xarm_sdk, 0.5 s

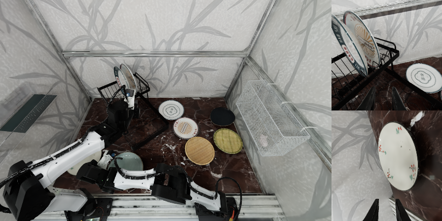R 160 327 105, 45 74 -50, -30 -40 -87, 24. L 425 104 301, 97 -11 -21, -15 -98 -16, 23. Camera -49 -60 795, 64 0 -77, 0 -100 0
right.set_servo_cartesian([160.3, 326.9, 104.8, -119.9, 2.5, -33.0])
right.set_gripper_position(215)
left.set_servo_cartesian([425.5, 104.2, 300.6, -143.1, -74.7, -44.4])
left.set_gripper_position(207)

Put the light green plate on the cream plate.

right.set_servo_cartesian([144.0, 253.6, 91.0, -128.0, -0.1, -31.0])
right.set_gripper_position(231)
left.set_servo_cartesian([413.8, 59.3, 274.4, -119.7, -58.7, -82.0])
left.set_gripper_position(216)
